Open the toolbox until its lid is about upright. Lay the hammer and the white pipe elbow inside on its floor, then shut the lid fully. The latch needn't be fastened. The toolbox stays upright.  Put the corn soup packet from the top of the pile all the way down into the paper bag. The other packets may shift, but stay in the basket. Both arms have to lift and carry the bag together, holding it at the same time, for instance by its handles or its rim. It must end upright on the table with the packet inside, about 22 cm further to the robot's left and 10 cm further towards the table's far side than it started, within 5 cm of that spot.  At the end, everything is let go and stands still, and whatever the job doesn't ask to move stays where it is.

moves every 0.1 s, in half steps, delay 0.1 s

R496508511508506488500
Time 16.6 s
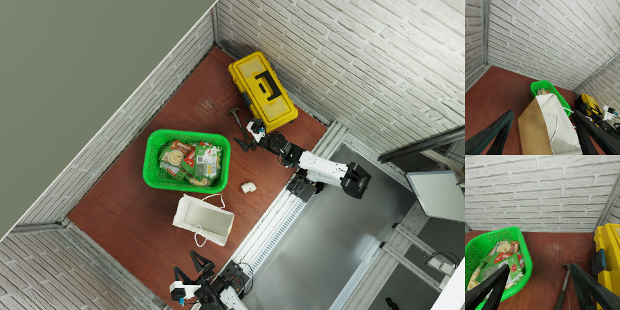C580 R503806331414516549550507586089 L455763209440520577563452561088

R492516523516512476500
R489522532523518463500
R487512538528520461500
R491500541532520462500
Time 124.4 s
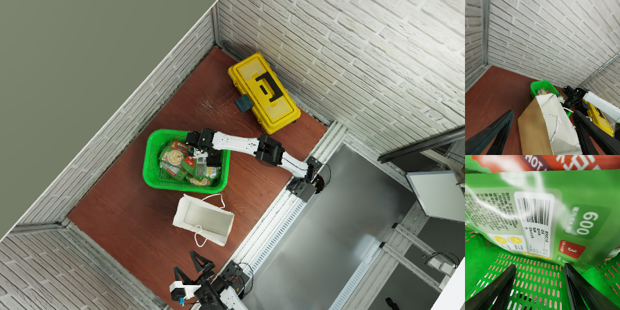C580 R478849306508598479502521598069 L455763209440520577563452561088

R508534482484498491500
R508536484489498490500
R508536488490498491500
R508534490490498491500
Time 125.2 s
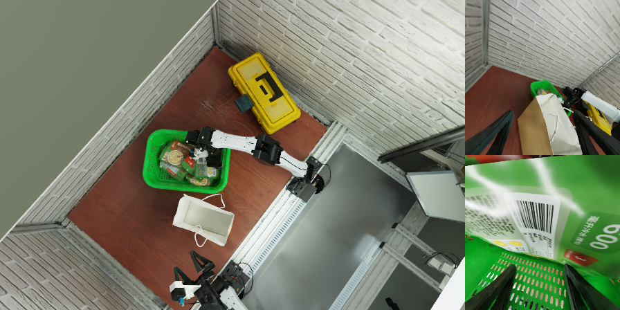C580 R479851304511595472502528596069 L455763209440520577563452561088

R498510499
R497510501
R497510501
R498508499
R498508499
R497508501
R497508501
R497506501
R500506500
R500506500
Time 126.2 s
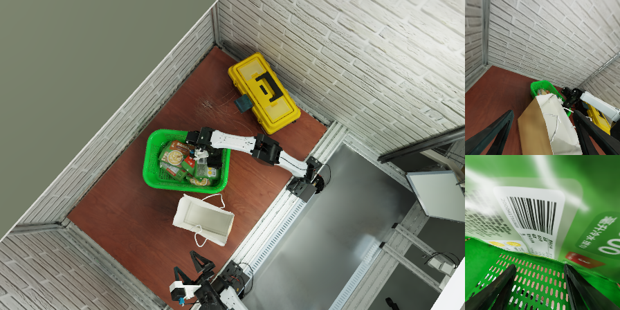C580 R479852304512595471503529596069 L455763209440520577563452561088

R500504500
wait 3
R499488502504500499500
R499474504506500500500
R500456513515500501500
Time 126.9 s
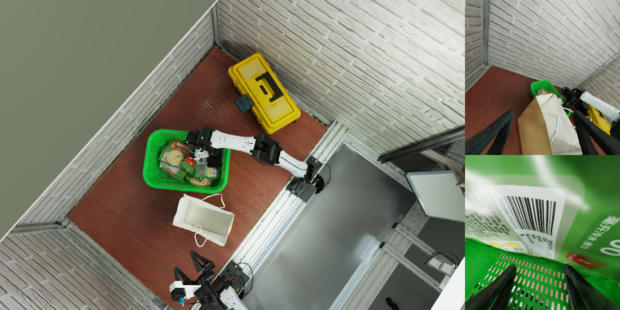C580 R479853304512595471503529596069 L455763209440520577563452561088

R497440522523498501500
R499434535538498500500
R505432542549498499500
R515442537546498496500
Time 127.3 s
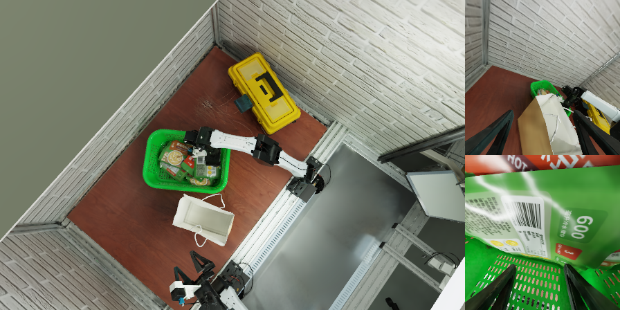C580 R477850308511597480503519598069 L455763209440520577563452561088

R517444533539500496500
R515442532534500501500
R513440532529500501500
R511440525524500504500
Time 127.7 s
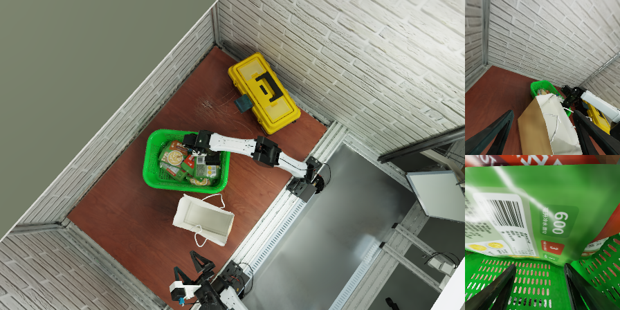C580 R478850312515599497503503600069 L455763209440520577563452561088

R508440520522500505500
R508442515522498505500
R507442511517498506500
R506442506515498507500
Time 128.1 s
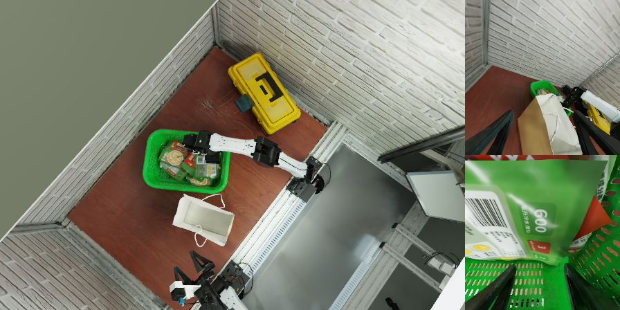C580 R478850314515599502503497600069 L455763209440520577563452561088

R509440505511500506500
R509440503511500506500
R509438503509500505500
R509438503508498507500
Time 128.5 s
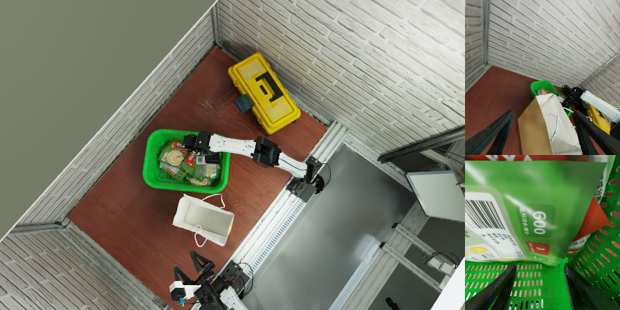C580 R478851315516599504503495600069 L455763209440520577563452561088

R508442501506498506500
R504450499506498506500
R503470499
R501490498
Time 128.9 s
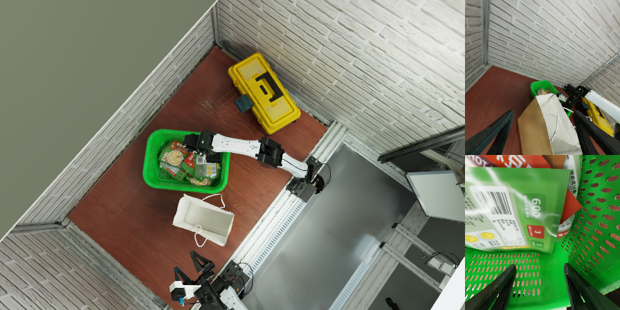C580 R479843315513599508502492600069 L455763209440520577563452561088

hold
R497504501
R496504501
R495504503
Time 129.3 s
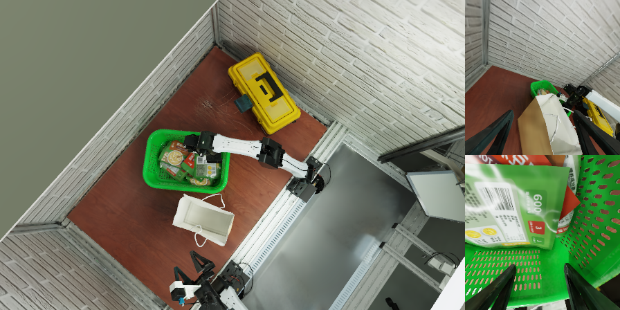C580 R479842315513599509502491600069 L455763209440520577563452561088

R496504501
R497504501
R497506501
R497506501
R497506501
R497506501
R494518498494494500500
R491530497490488499500
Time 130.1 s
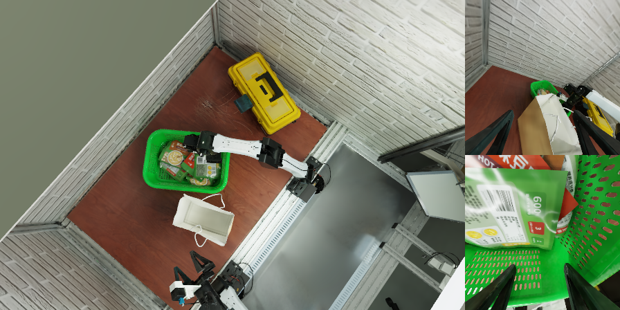C580 R479842315512599509502491600069 L455763209440520577563452561088

R493542496490488499500
R497554495492490497500
R503558492494494498500
R504558493495496496500
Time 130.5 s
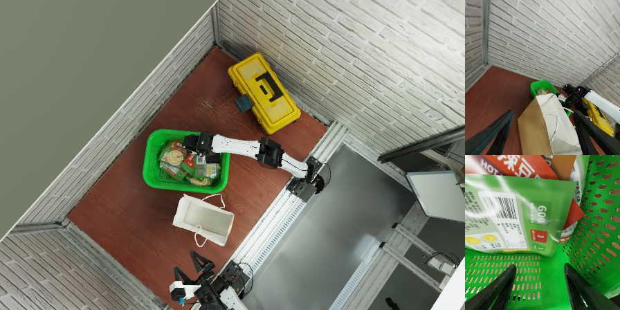C580 R478846315511599508498492600069 L455763209440520577563452561088

R501542496494496498500
R499536497
R504538495495498496500
R508538494496498494500
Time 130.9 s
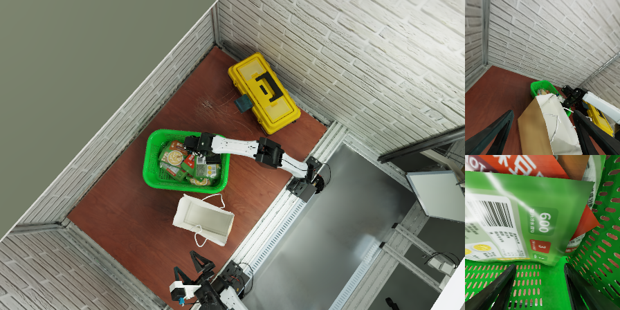C580 R477850314510599508497492600069 L455763209440520577563452561088

R511532493494498494500
R512528489491498495500
R512522483487498494500
R511520478485498493500
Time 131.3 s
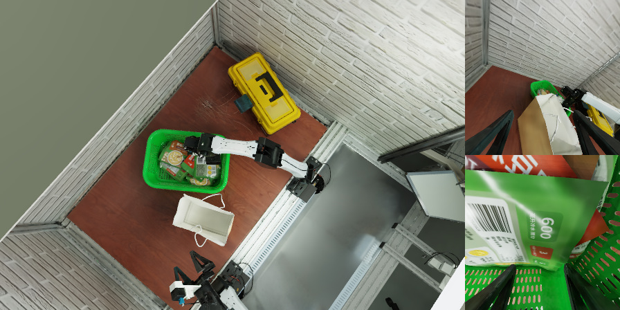C580 R477852314510599507498493600069 L455763209440520577563452561088

R512516477481498494500
R513514475477498492500
R512512477479496493500
R511512480484496492500
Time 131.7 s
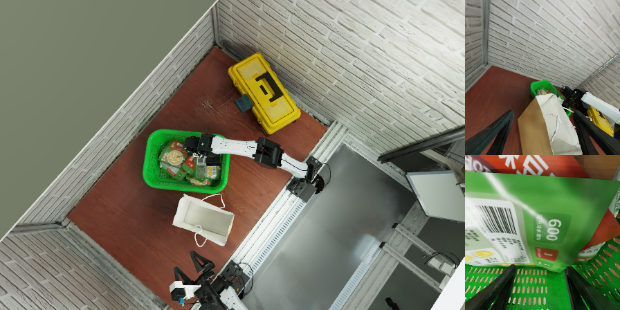C580 R477852311510599501497500600069 L455763209440520577563452561088

R511510485487496494500
R511510487489498494500
R513510487489498494500
R512510489491498495500
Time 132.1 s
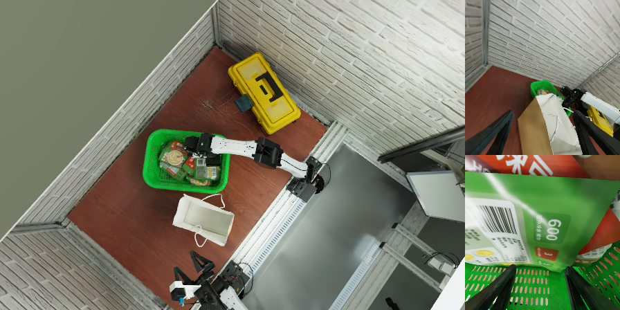C580 R477852311510599499497501600069 L455763209440520577563452561088

R512510489492498493500
R511510491494498494500
R510508495496500494500
R505504497
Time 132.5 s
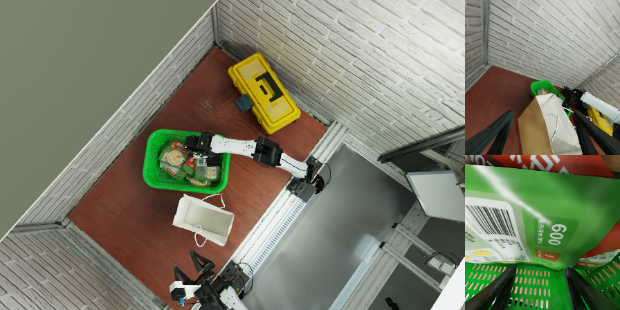C580 R478853310512599496497505600069 L455763209440520577563452561088

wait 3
R500504500
R501510503498500499500
R501510498494500500500
R500510494489500501500
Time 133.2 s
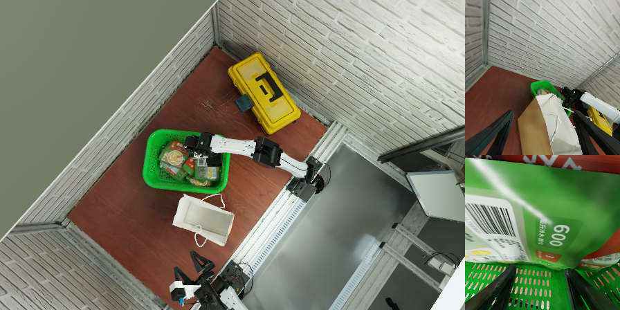C580 R478854310513599495497506600069 L455763209440520577563452561088

R500508487483500501500
R499504483477500499500
R501500479473498499500
R499498477471498499500
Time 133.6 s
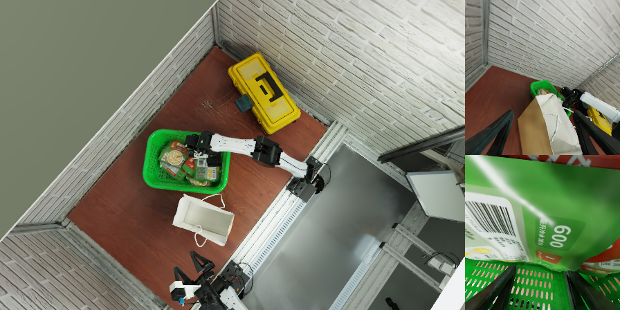C580 R478854308513598487497514599069 L455763209440520577563452561088

R499496477468498500500
R499494477468498500500
R500496481475498500500
R499502483481498500500
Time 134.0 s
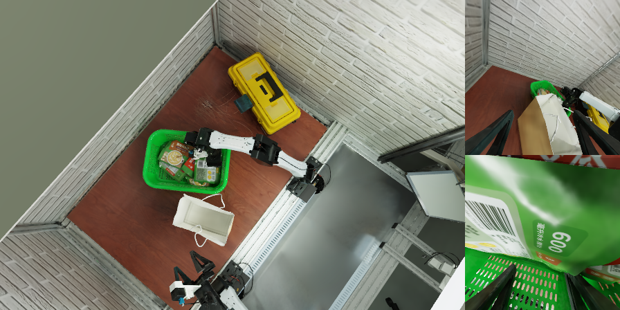C580 R478853306513596477497524597069 L455763209440520577563452561088

R500504487487498500500
R499506489490500499500
R499504491492500499500
R499504491492500499500
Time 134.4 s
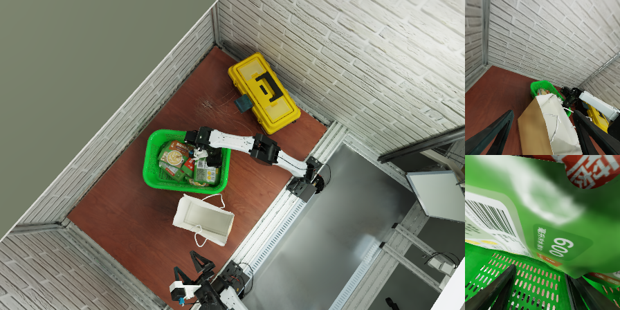C580 R478853306514595473496528596069 L455763209440520577563452561088

R499504491494500500500
R499504491494500500500
R498504493494500500500
R498504493
R500502494
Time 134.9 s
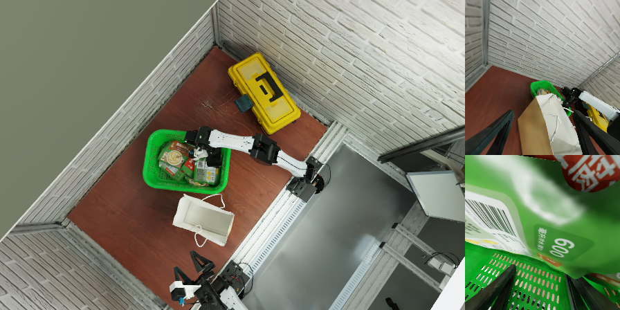C580 R478853305514595472497529596069 L455763209440520577563452561088

R499502496
R499502496
hold
hold
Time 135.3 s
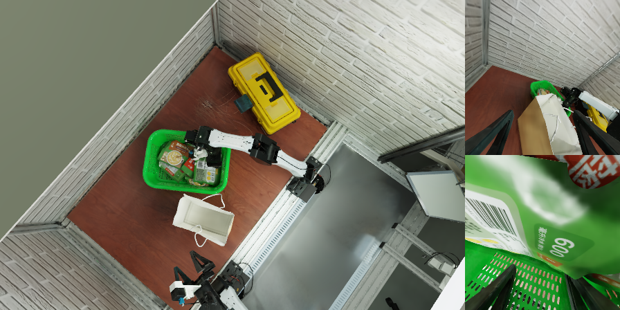C580 R478853305514595470497530595069 L455763209440520577563452561088

hold
R501498496490500499495
R501494492481500500495
R501486485472502501495
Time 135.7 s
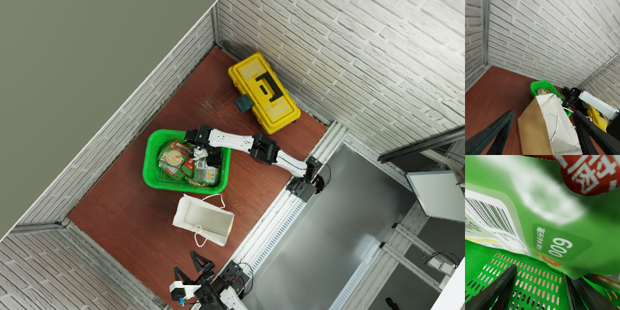C580 R478853305514594468497533594065 L455763209440520577563452561088

R502478480470500503500
R503472484472502503490
R503468484473502504491
R504466487475502506481
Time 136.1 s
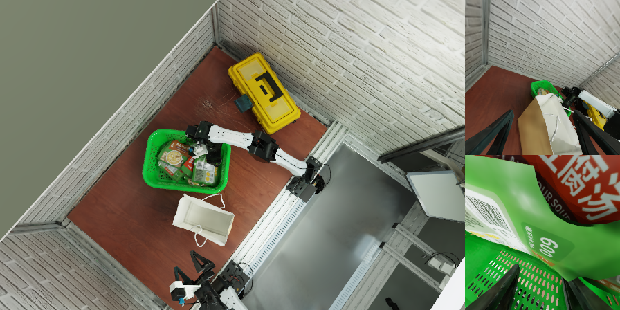C580 R478852306511589457498544590054 L455763209440520577563452561088

R506462487477504507485
R506462489480504508475
R506462494485504508483
R507464498487502506476
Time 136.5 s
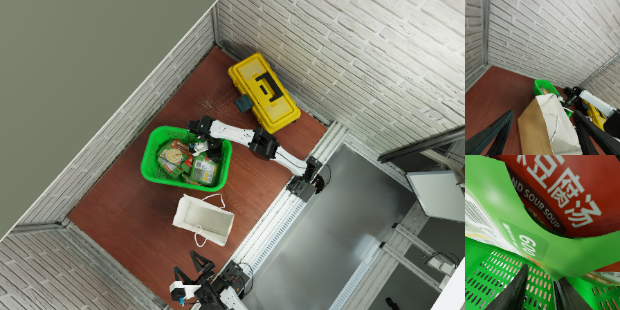C580 R477850306506586449499552586025 L455763209440520577563452561088

R507466498489502507484
R507468498492502506480
R502480501498502506484
R500500513507502504490
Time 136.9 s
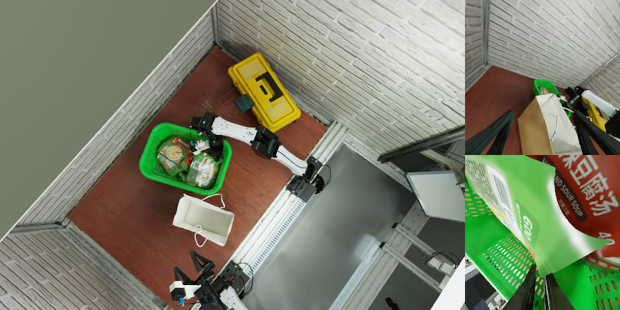C580 R478842302502578438498562578005 L455763209440520577563452561088

R502518526517500499500
R501520528520498498500
R503522528521498499500
R503522528521498499498
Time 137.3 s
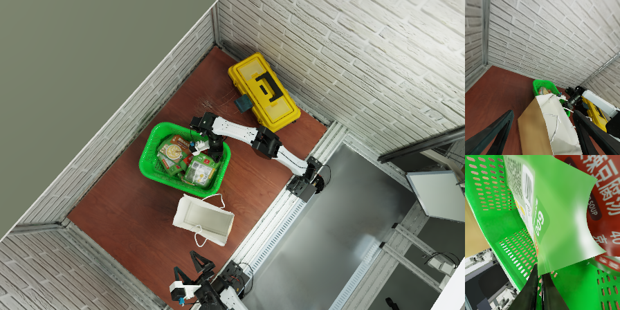C580 R478842302501577437498563577003 L455763209440520577563452561088

R503522528521498499498
R503522528521498499498
R503522528521498499498
R503522528521498499498
R503522528521498499498
R503522528521498499498
R503522528521498499498
R503522528521498499498
R503508528521498499498
R503492528521498499498
R503474528525504502498
R501456528526510504498
R501434528531520508498
R501414530535528516498
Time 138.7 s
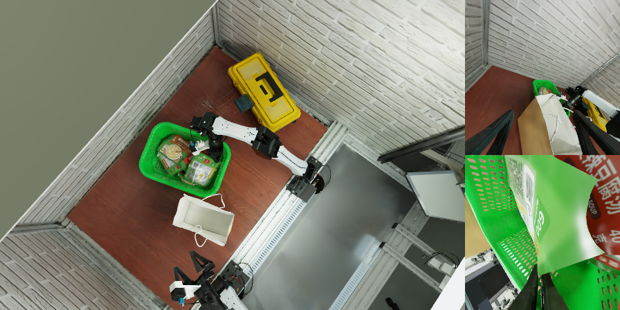C580 R478842302500577437500563577003 L455763209440520577563452561088

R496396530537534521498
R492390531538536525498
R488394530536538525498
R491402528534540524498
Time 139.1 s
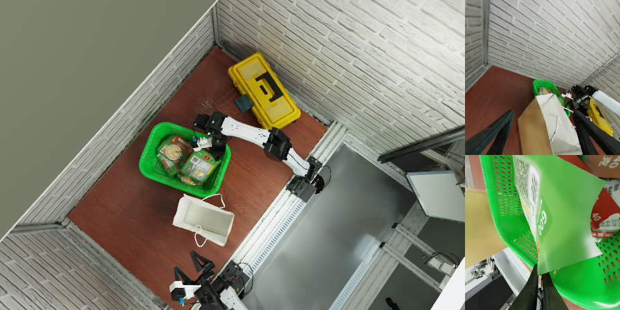C580 R478829303485582445508556582002 L455763209440520577563452561088

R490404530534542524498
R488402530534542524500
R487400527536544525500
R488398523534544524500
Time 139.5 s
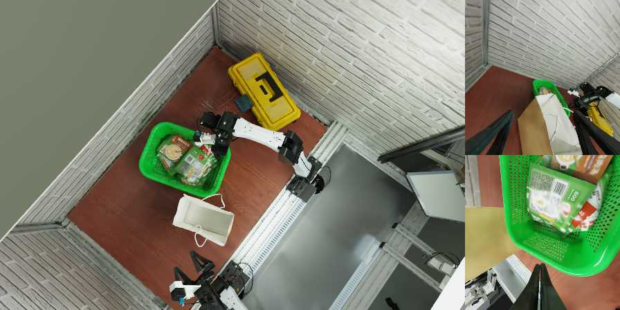C580 R478819304473584454518552584000 L455763209440520577563452561088

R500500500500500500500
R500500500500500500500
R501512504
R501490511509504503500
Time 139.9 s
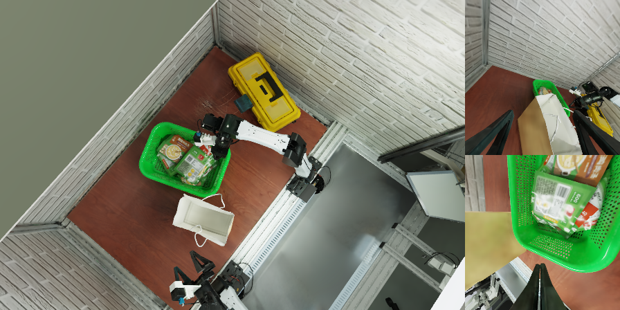C580 R478818302471584453521553582000 L455763209440520577563452561088

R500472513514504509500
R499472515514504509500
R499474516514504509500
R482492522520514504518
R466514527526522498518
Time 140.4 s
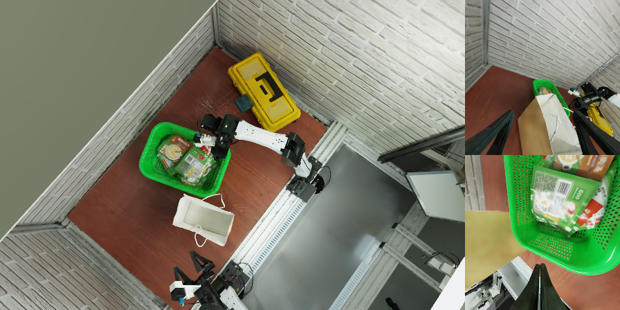C580 R478818302472584453522553582004 L455763209440520577563452561088

R451532532529530495531
R444548530530532491519
R446562531527530488519
R453566535523528489510
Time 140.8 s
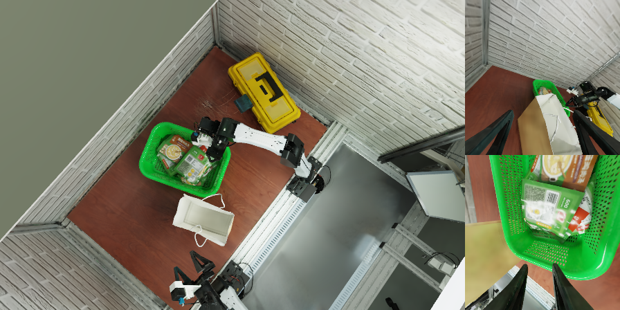C580 R473822303470588463531545584037 L455763209440520577563452561088

R461554536520524492505
R470540532518518497500
R477534526516514501500
R483534520515510501500
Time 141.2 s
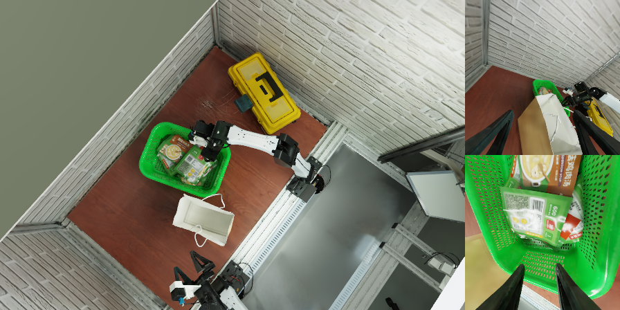C580 R469830307471591471541539583044 L455763209440520577563452561088

R486534516513508498500
R486526516511506499500
R484526516511506499500
R489530515511506499500
